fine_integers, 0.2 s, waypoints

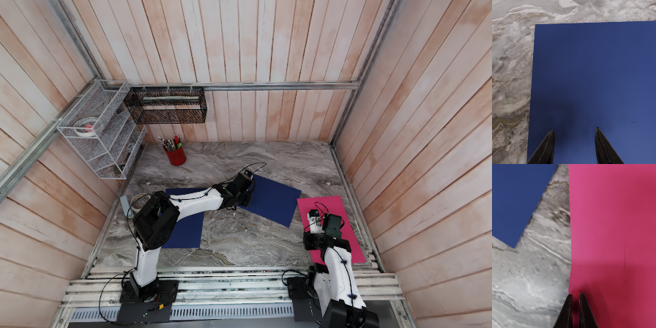R 179 -318 16, 45 11 -89, 6 -99 -10, 8. L 370 -52 55, 54 -27 -80, -44 -90 0, 40. Camera -135 -60 890, 64 0 -77, -2 -100 -1
17902,-31756,1614,-29487,-497,-7079,839,36973,-5163,5500,27738,-6503,9353,3974

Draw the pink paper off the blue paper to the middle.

17919,-31774,1624,-29493,-493,-7092,0,36769,-4946,4220,27859,-6553,9200,3984
